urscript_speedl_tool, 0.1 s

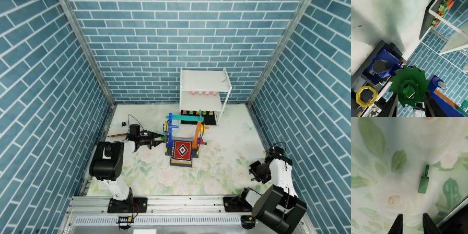R 438 835 256, -5 100 7, 45 8 -89, 28. L -84 800 474, 89 33 32, 7 -78 62, 36. Camera 892, 0 78 63, 100 0 0

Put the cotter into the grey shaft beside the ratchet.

speedl(in_tool([0.011, 0.027, 0.003, -0.12, -0.03, 0.18]), a=5) # right
rq_move(180) # right
speedl(in_tool([0.000, 0.007, -0.031, 0.00, 0.00, 0.00]), a=5) # left
rq_move(154) # left
